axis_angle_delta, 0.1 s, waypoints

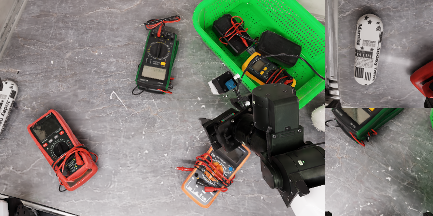R 347 -77 154, 44 48 -76, 73 -68 -1, 79. L 272 454 163, 1 2 -100, 20 -98 -2, 78. Camera 153 3 750, 28 7 -96, 25 -97 0

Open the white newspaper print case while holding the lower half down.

right position: 0.0 -0.1 0.0; rotation: 0.30 -0.33 0.90 0.2; gripper: 7.8
left position: 0.7 1.9 -0.2; rotation: -0.16 0.17 -0.97 5.2; gripper: 7.7
